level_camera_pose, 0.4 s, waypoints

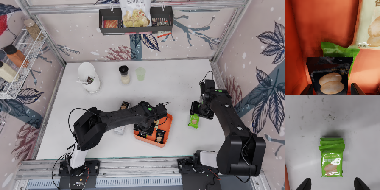R 290 761 338, 4 99 13, 96 0 -29, 60. L -11 827 270, -8 100 1, 94 8 -34, 53. Camera 866, -2 85 52, 100 2 0
R572690334504599513596500471060 L497707318492600501594508466053

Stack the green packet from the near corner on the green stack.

R572690334504599512596499471060 L497707318491600501594509466043
